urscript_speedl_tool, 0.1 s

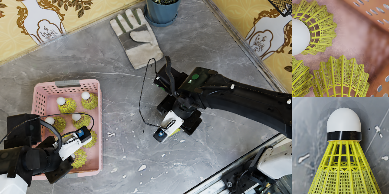R 94 698 159, -13 98 -16, -77 0 64, 82. L -219 655 43, 17 98 12, 62 -1 -79, 25. Camera 745, 0 95 33, 100 0 0

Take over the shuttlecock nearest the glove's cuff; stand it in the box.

speedl(in_tool([0.001, -0.001, 0.027, 0.00, 0.00, 0.00]), a=5) # right
rq_move(26) # right
speedl(in_tool([-0.004, 0.000, 0.026, 0.00, 0.00, 0.00]), a=5) # left
rq_move(202) # left
